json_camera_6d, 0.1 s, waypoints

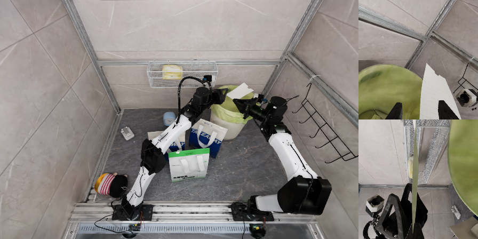R 286 -95 735, -64 -53 55, 8 66 74, 0. L 227 -150 759, 75 -52 41, 54 13 -83, 41. Camera 887, -1 -65 -76
{"right": {"position": [0.286, -0.095, 0.735], "rotation": [0.760, -0.524, 0.383, 0.082, 0.663, 0.744], "gripper": 0.000}, "left": {"position": [0.227, -0.150, 0.759], "rotation": [-0.378, -0.845, -0.378, 0.542, 0.129, -0.830], "gripper": 0.041}}

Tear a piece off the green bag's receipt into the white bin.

{"right": {"position": [0.287, -0.122, 0.756], "rotation": [0.755, -0.513, 0.408, 0.040, 0.657, 0.753], "gripper": 0.000}, "left": {"position": [0.227, -0.151, 0.755], "rotation": [-0.372, -0.848, -0.377, 0.546, 0.128, -0.828], "gripper": 0.042}}
